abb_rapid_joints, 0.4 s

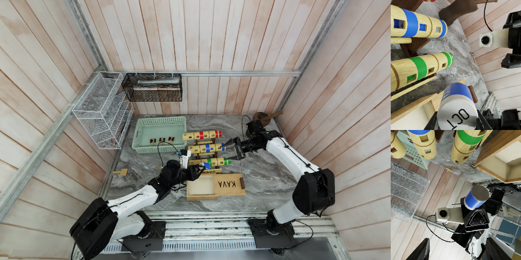R joints 14 90 74 -52 -60 87, 288 -87 231, -3 89 -46, -88 -23 -41, 58. L joints -41 68 25 23 18 -49, 238 27 171, 47 -83 -31, -37 -51 78, 34. Camera -118 62 904, 63 -1 -77, -2 -100 0
T_ROB_R: MoveAbsJ [13.5,90.1,74.0,-51.9,-59.8,87.0], vmax, fine, tool0;
T_ROB_R: g_MoveTo 57.8;
T_ROB_L: MoveAbsJ [-40.7,67.6,25.4,23.2,18.2,-48.8], vmax, fine, tool0;
T_ROB_L: g_MoveTo 34.1;

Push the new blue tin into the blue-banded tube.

T_ROB_L: MoveAbsJ [-40.9,78.3,18.6,63.7,17.3,-66.0], vmax, fine, tool0;
T_ROB_L: g_MoveTo 22.5;
